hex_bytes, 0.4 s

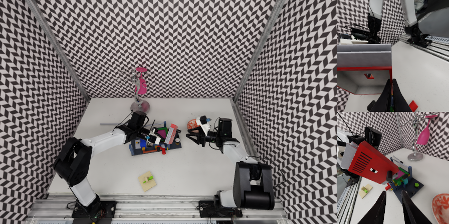R 105 700 424, -93 21 30, 36 28 89, 33. L -14 700 375, 93 26 -25, -35 51 -79, 3. Camera 880, -1 77 63, 100 1 0

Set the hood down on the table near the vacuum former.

800800800800800800A467EC80A8567F5808801FFF
